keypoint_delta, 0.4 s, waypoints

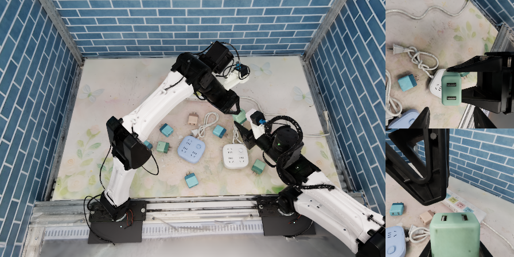R 178 696 395, -57 18 80, 78 -16 60, 40. L 135 639 409, 61 79 -4, 50 -42 -76, 46. Camera 901, 1 89 46, 100 -1 0

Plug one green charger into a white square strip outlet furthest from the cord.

R500499500531495524469508476 L502503500501499498497503505
